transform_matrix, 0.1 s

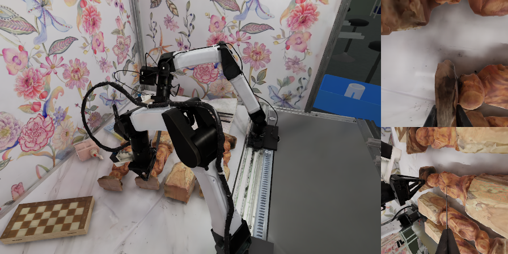R 382 -57 165, -12 66 -74, 7 -74 -67, 1. L 345 150 74, 0 -1 -100, 15 -99 1, 23. Camera 11 595 675, 28 -75 -59, -94 -34 -1
right matrix: 0.990 0.071 -0.119 0.382 0.132 -0.741 0.659 -0.057 -0.041 -0.668 -0.743 0.165; gripper: 0.001
left matrix: 0.989 0.149 -0.002 0.345 0.149 -0.989 -0.007 0.150 -0.003 0.006 -1.000 0.074; gripper: 0.023

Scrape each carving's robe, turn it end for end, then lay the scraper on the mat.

right matrix: 0.998 -0.004 -0.069 0.378 0.039 -0.795 0.606 -0.108 -0.057 -0.607 -0.793 0.165; gripper: 0.000
left matrix: 0.989 0.150 -0.014 0.342 0.150 -0.989 -0.001 0.152 -0.014 -0.001 -1.000 0.072; gripper: 0.000
